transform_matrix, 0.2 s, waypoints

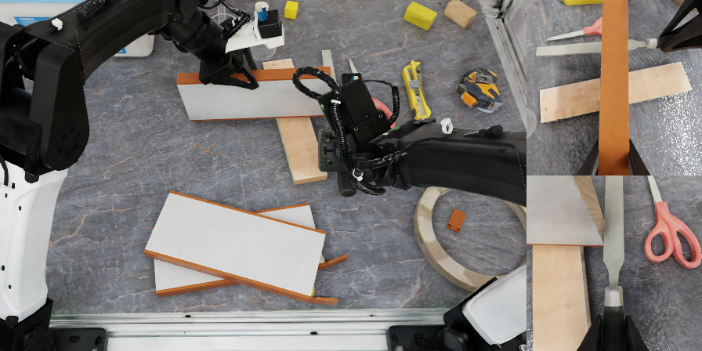R 329 -159 52, 61 1 -79, 2 -100 0, 20. L 425 -5 115, -1 -64 -77, -100 3 -1, 22. Camera -119 -8 727, 50 -2 -87, -1 -100 2
right matrix: 0.789 0.023 0.614 0.329 0.019 -1.000 0.012 -0.159 0.614 0.002 -0.789 0.052; gripper: 0.020
left matrix: -0.031 -0.999 -0.010 0.425 -0.770 0.030 -0.637 -0.005 0.637 -0.012 -0.771 0.115; gripper: 0.022

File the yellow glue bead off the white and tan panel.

right matrix: 0.802 0.036 0.596 0.324 0.025 -0.999 0.026 -0.164 0.597 -0.006 -0.803 0.053; gripper: 0.000
left matrix: 0.015 -0.999 -0.048 0.418 -0.812 0.016 -0.584 0.005 0.584 0.048 -0.810 0.087; gripper: 0.000
